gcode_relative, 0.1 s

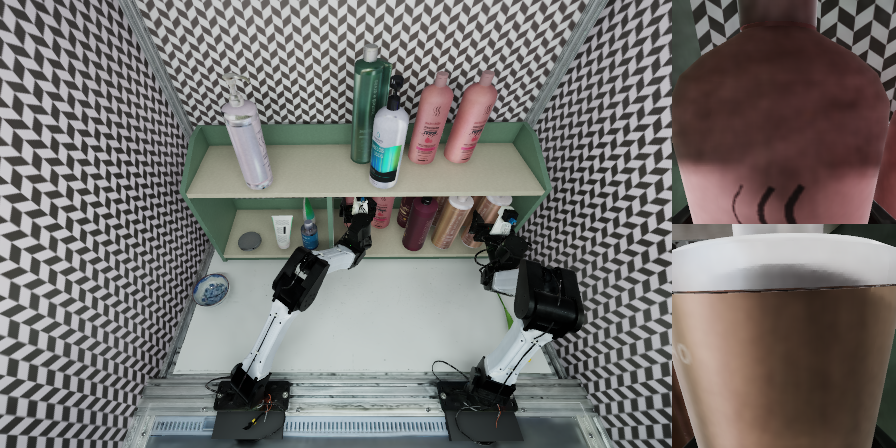R 485 -422 211, 99 -8 9, -8 -100 -2, 73. L 580 7 199, 99 10 9, 10 -99 -2, 79. Camera -110 65 899, 63 1 -78, 0 -100 -1

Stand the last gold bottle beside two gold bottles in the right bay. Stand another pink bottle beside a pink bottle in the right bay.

T1 G91 G1 X0.4 Y0.2 Z-6.7 A0.2 B0.5 C-0.3 S32.8
T2 G91 G1 X0.6 Y-0.5 Z-7.0 A0.4 B0.6 C-0.2 S38.5
